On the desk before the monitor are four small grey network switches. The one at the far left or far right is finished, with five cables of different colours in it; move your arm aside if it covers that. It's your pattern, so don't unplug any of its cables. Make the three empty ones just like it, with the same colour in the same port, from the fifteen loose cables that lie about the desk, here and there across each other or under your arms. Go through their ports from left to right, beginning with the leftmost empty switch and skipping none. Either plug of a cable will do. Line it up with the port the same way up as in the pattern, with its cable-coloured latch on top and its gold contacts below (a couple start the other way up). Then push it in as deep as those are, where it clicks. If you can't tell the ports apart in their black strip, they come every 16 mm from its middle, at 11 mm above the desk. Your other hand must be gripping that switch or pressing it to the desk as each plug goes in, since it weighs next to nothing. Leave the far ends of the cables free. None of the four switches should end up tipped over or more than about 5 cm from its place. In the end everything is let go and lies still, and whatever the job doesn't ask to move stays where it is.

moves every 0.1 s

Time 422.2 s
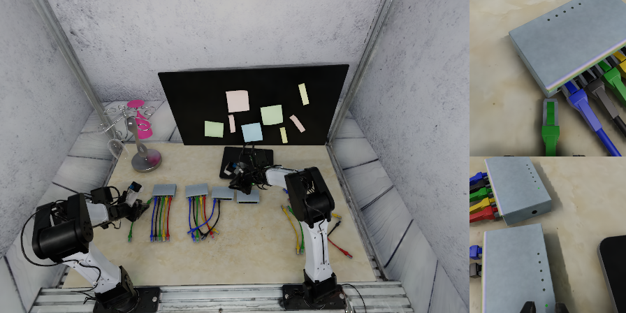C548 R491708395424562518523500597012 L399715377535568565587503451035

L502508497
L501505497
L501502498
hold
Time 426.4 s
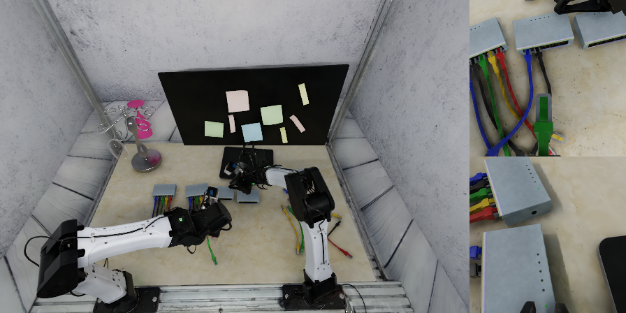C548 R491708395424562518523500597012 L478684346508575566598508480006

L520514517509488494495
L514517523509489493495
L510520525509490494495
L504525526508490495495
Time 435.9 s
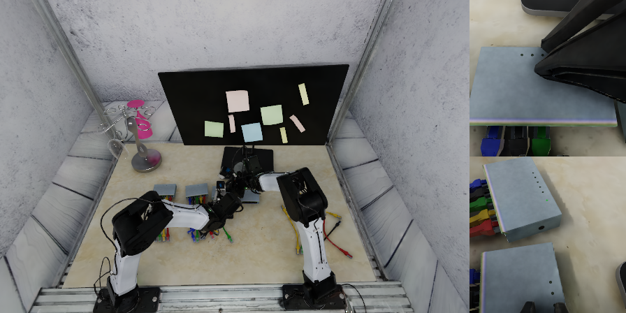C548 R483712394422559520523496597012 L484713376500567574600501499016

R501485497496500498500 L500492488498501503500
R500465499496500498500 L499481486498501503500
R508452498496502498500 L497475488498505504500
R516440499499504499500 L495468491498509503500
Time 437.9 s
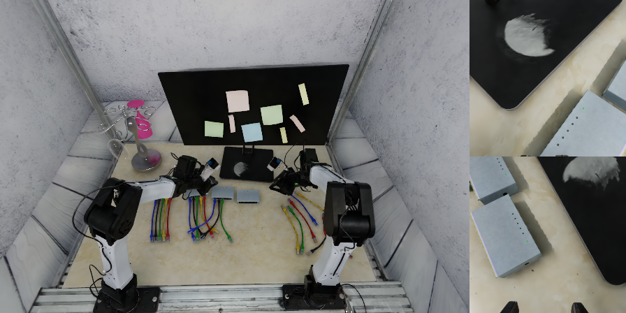C548 R536698389437571531550506586034 L477699396559563550561506421015

R539474497510502503500 L509514484495535499500
R539476497511502503500 L508515482494534499500
R538481497511502503500 L507516480493534499500
R537484498510502503500 L506517478492534498500
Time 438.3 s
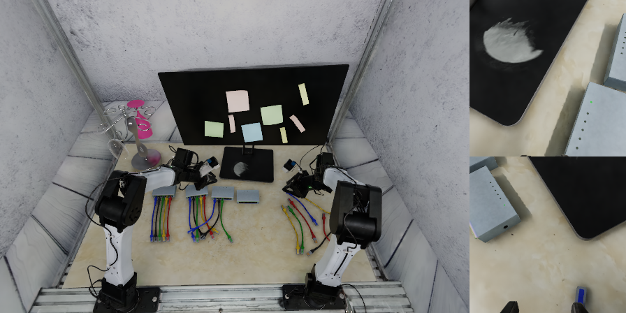C548 R550699388440571536556506583034 L477702401570563534538508408015

R535489499510502502500 L507513474492526498500
R534494500509502502500 L507510469491518498500
R522493501508500503500 L508507466490512498500
R519494502508500503500 L509504471491509498500
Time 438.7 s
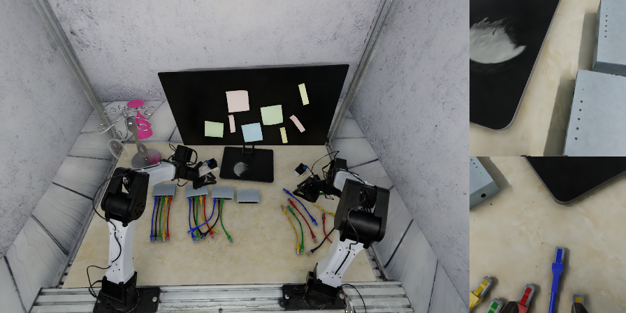C548 R563704386442572539560505580034 L476705401574563522521509403015

R516493504509500502500 L509503474491507498500
R517493504509501502500 L509502476491506498500
R515490506510501502500 L507502481492504498500
R513489507510501502500 L507501486494503498500
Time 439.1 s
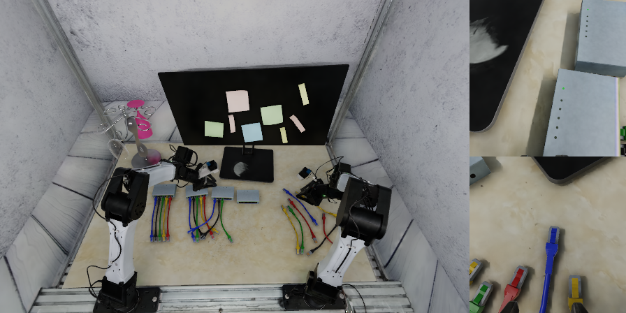C548 R567708385443572539561506579034 L477705397576563515517503402015

R510487508511501502500 L505501491497502499500
R509487509510501502500 L502501495
R510487509510501502500 L500501498
R510486510510500502500
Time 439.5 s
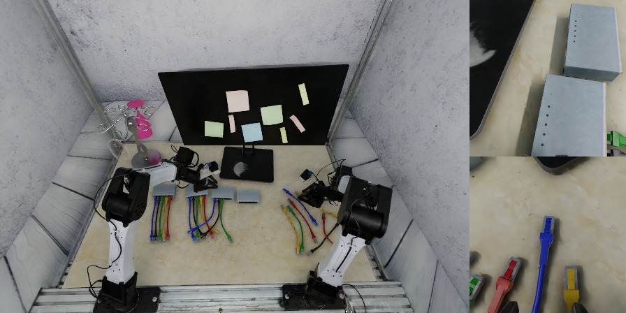C548 R569711385443572540563505578034 L479705395577563513516501401015

R510486509510500501500
R509485509510500501500
R508483509510501501500
R506482509510500502500
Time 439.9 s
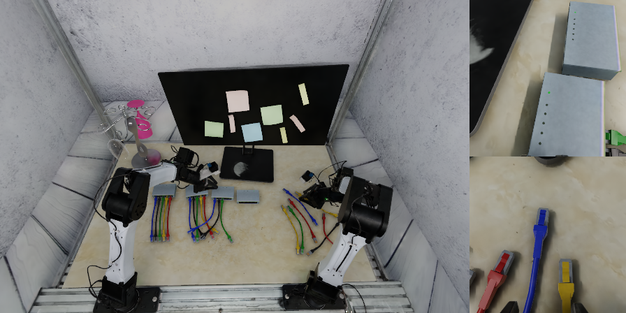C548 R570713385444572541563505578034 L479706395577563512516500401015

R505481508509500502500
R505480509509500502500 L500499502
R504479509509500502500 L500498502
R504479509509500502500 L500498502
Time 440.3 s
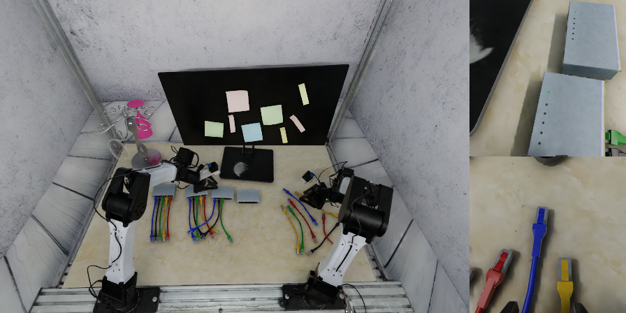C548 R571713385443571542563505577034 L479706395577563512516500401014

R504480509509500501500 L500498502
R502482508508500500500
R501484507506499499500
R501488504504500499500
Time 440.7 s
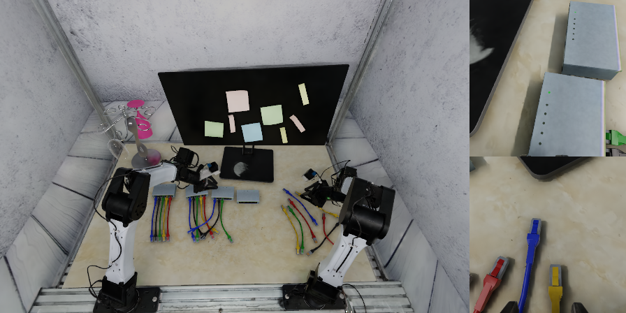C548 R571709386443568546563501577034 L479706395577563512516500401014

R501495502
R501499501
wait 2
R502508500
R503515500
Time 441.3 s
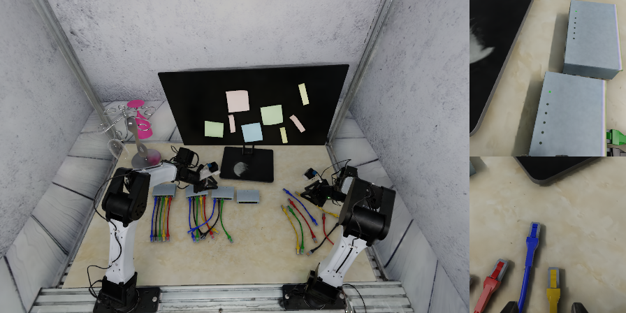C548 R571708387443567547563499578034 L478706395577563513516501401014

R504520499
R503524497
R501528495496500501500
R499528494496500502500
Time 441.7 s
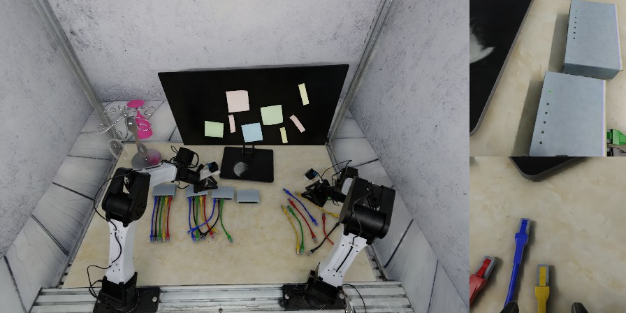C548 R573710388444567549563497577034 L478706395576563513516501401014

R499526495496500502500
R499525495496500502500
R498524495496500502500
R498523494496500502500
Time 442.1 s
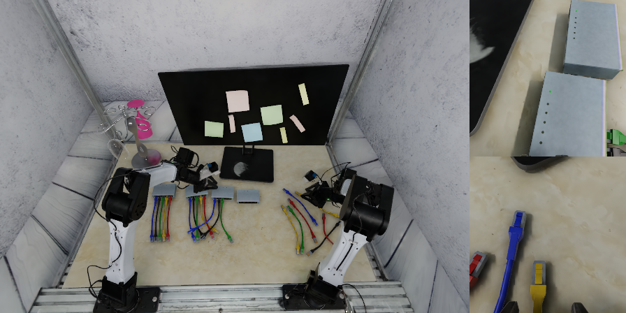C548 R573713389444567549564497577034 L478706395576563513516501401014

R498520494496500501500
R497517493496500502500
R496516492496500502500
R496517491496500502500
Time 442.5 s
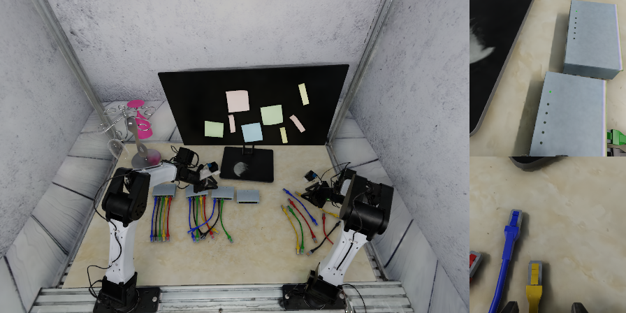C548 R574714389444566550564496577034 L478706395576563513516501401014

R496517491495500502500
R496516491495500502500
R497513493496500502500
R498508495
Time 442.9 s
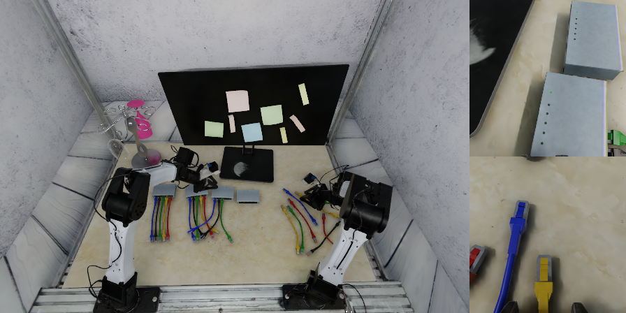C548 R573718388443567548564499577034 L478705395577563513516501401014

R500504498
hold
hold
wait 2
R500500500500500500466
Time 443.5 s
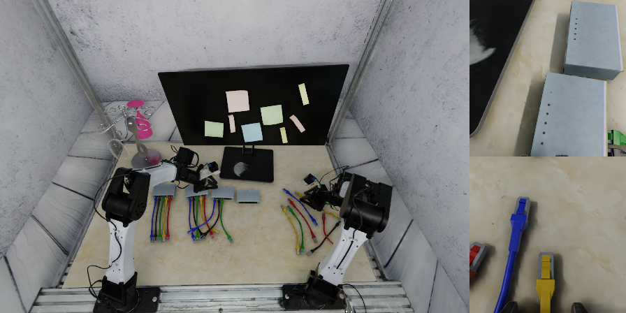C548 R573718387443567547564499577025 L478705395577563513516501401014

R500500500500500500466
R500500500500500500485
R500500500500500500495
R500500500500500500495
R500500500500500500495
R497483498500501500495
R494466495500502500495
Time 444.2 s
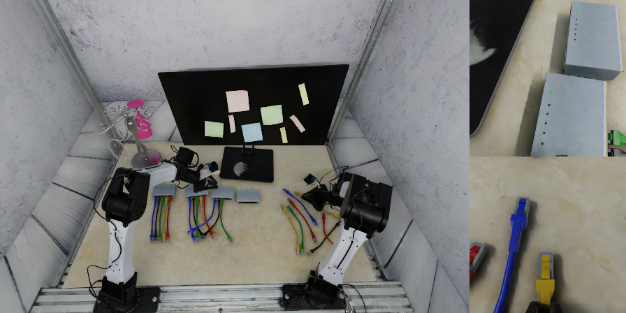C548 R573718387443567547564499577006 L478705395577563513516501401014

R488444491499507500495
R484426488500511499495
R476422485499514499495
R470428481497516500495
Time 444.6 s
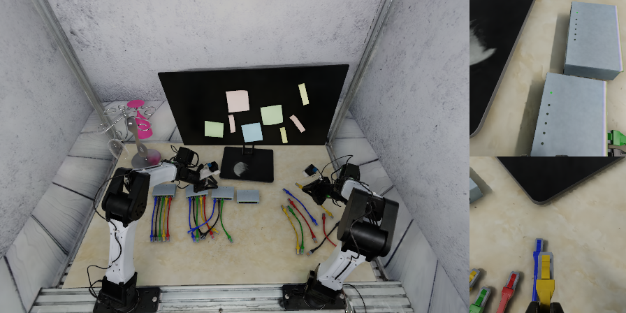C548 R567696384448565555569495572006 L478705395577563513516501401014

R466443478495517501495
R465453477494517501495
R467464479494517501495
R471471482495517501495
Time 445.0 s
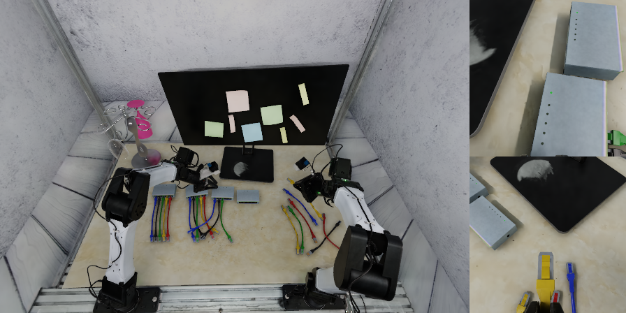C548 R554680378452566558576498565006 L478705395577563513516501401014

R473478483496517500495
R473481483497517500495
R472482484498517499495
R473483485499517499495
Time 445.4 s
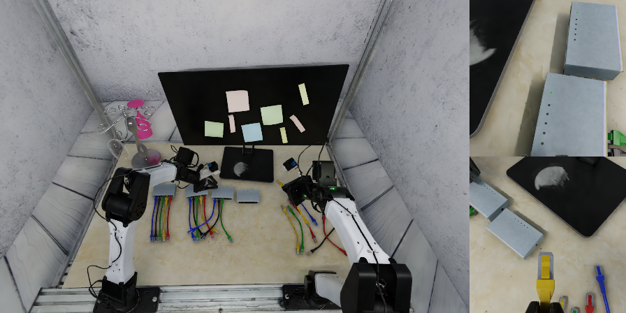C548 R543676372456568559580500559006 L478705395577563513516501401014

R474485487500518499495
R475487487500519499495
R474489488501520499495
R475490489502520499495
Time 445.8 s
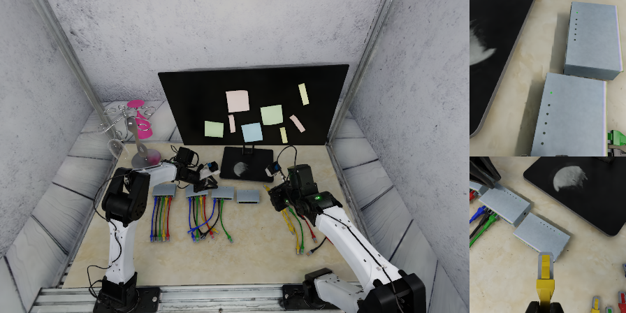C548 R530673365461570560584501554006 L478705395577563513516501401014

R476491490503521500495
R477491492504521500495
R477490493505522500495
R476490495506522500495
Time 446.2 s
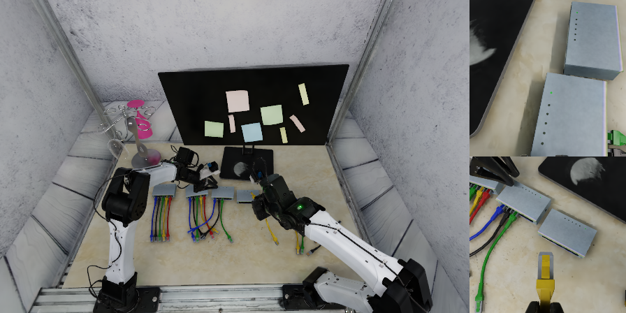C548 R515676357469573560589499546006 L478705395577563513516501401014

R474489497507522501495
R472483500508522503495
R471482502509522504495
R470484502509521505495
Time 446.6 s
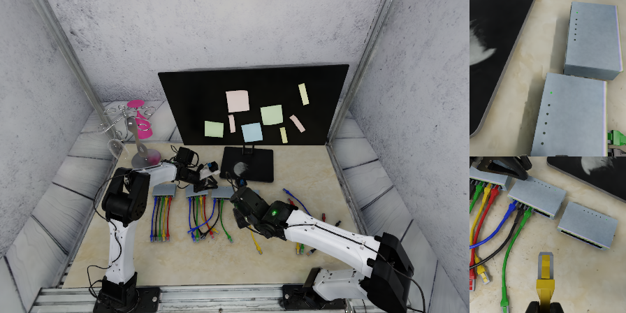C548 R503679352478575563593496537006 L478705395577563513516501401014

R470489502509520505495
R470492502509520505495
R471497505509519505495
R472502507509519505495
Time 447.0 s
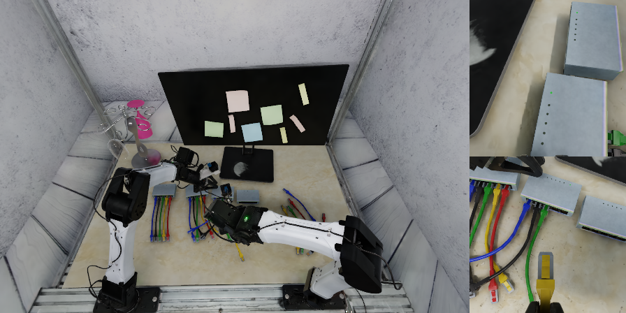C548 R492684349487575565596495526006 L478705395577563513516501401014

R479509513509518505495
R483513518510517505495
R490515523510516506495
R492515527511515507495
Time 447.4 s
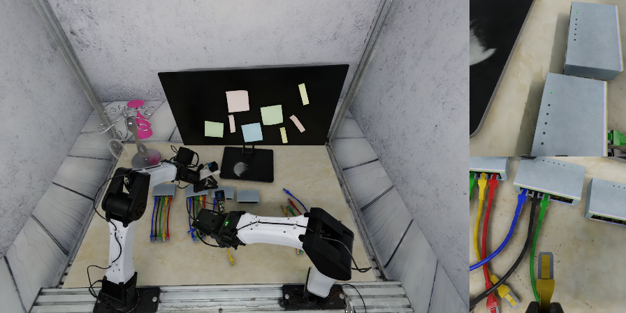C548 R488696351496575566599492515006 L478705395577563513516501401014

R495516529511514507495
R498520530510514506495
R501523531510514505495
R501522531510513504495
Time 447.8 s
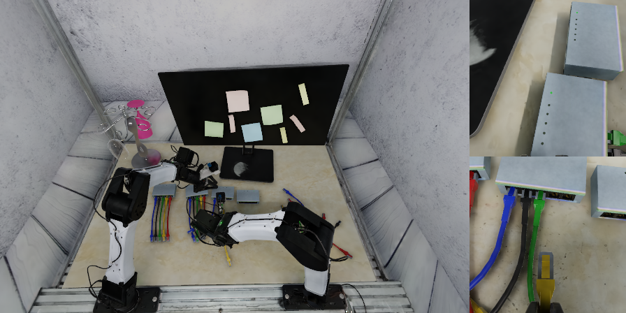C548 R488708357502575566600494505006 L478705395577563513516501401014

R500510525510510504495
R500504526510508504495
R499499526510506504495
R500501527509506503495
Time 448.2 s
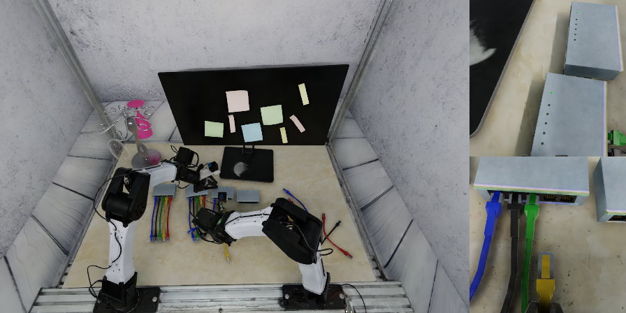C548 R488714362503574567600496500006 L478705395577563513516501401014

R501500524509505502495
R499496522508503501495
R498491521508502502495
R498490521508502501495
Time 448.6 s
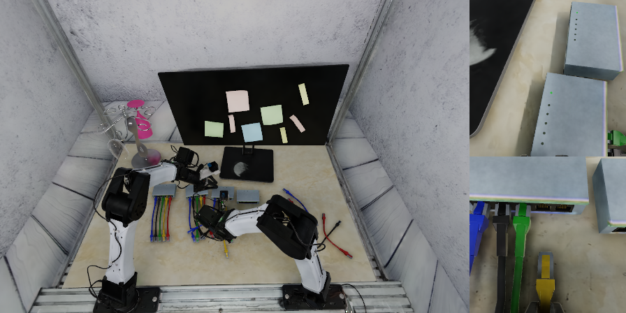C548 R489717366505573568600496497006 L478705395577563513516501401014

R497489520507502501495
R496490518507502501495
R495489519507502502495
R495489518507502502495
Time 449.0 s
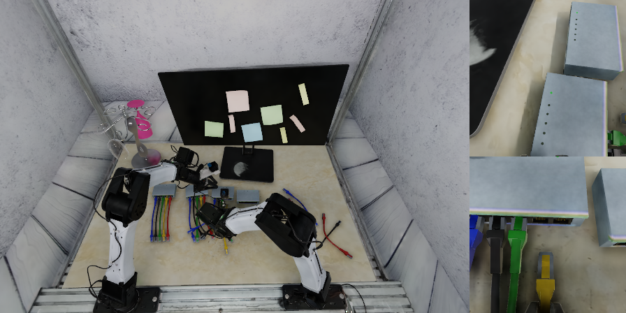C548 R490718369505573569600496497006 L478705395577563513516501401014

R495489515506502502495
R495489512506501501495
R496488510505501501495
R496488509505501501495
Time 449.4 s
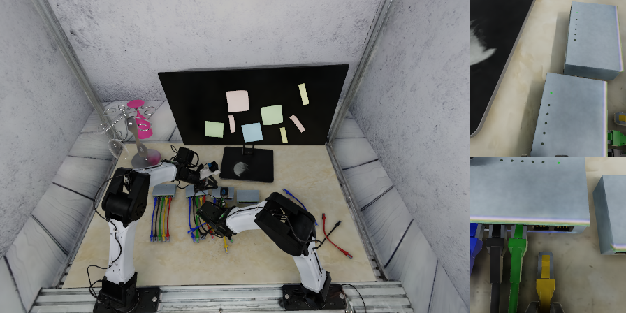C548 R490718371505572569600496497006 L478705395577563513516501401014

R496489509505502502495
R496489509505502502495
R496489508505502502495
R497491507505502501495
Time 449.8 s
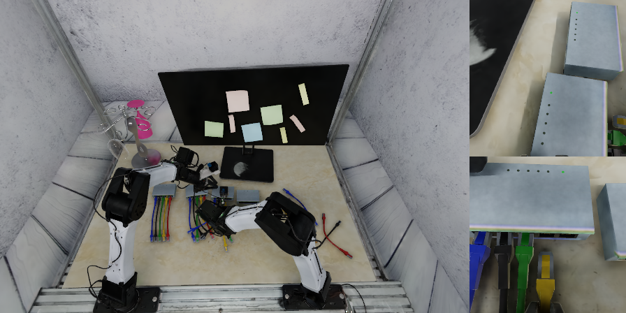C548 R488717372504571570600497497006 L478705395577563513516501401014

R500493505504502500495
R501496503503501499495
R501498501
hold
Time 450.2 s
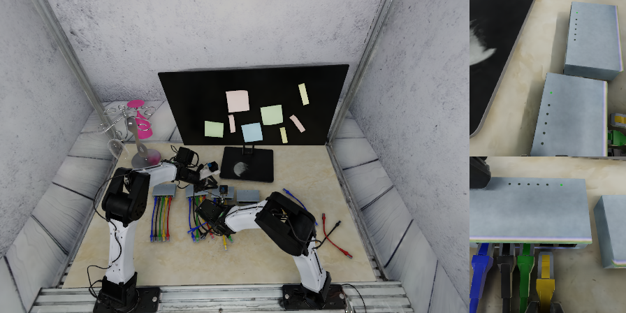C548 R488715373505569572600498495006 L478705395577563513516501401014

hold
hold
hold
hold
R500503500500499501495 L511503500
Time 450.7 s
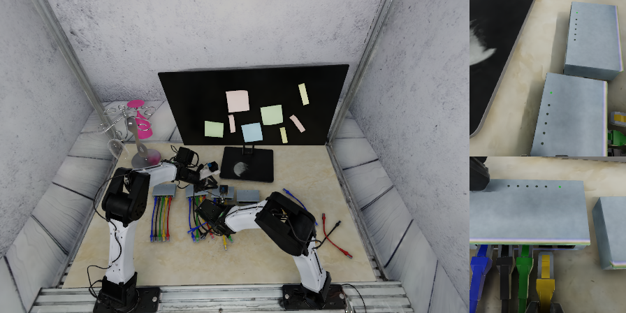C548 R489715373505569572600497495006 L479705395577563513516501401014

R500504500501499502495 L520505500
R500505500 L520505501
R502506498 L519512503
R503506497 L514519505
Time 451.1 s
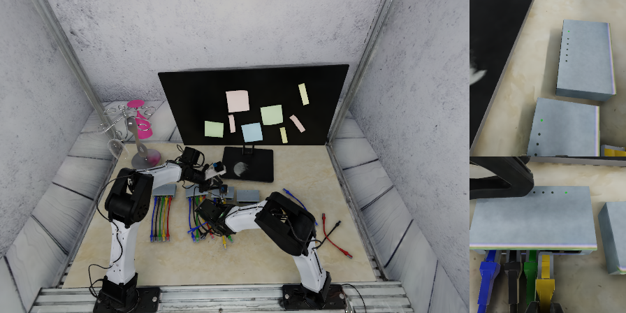C548 R487714374503567574600500496006 L485704394577562512514501401014

R504506496 L511525505
R505507496 L508525504
R504506498 L505525501
R502503500 L501524499
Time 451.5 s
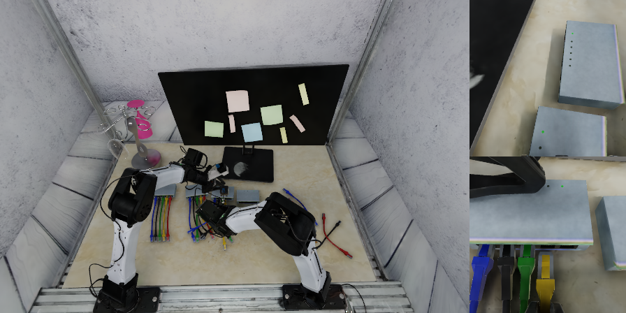C548 R488716373504568574600499496006 L487706395577562513515502401014

R500502502 L499525498
R500501502 L497528494498500502500
R500501503 L497530492497500502500
R500501502 L497528493497500502500
